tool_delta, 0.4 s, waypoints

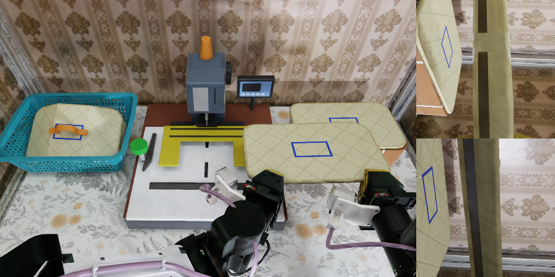R 299 487 326, 2 10 99, -1 -99 10, 8. L 120 492 327, 51 8 86, 2 -100 9, 8. Camera 704, -2 75 66, 100 2 0

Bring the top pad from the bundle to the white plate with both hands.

R667460462521501501492 L631457382517501491492
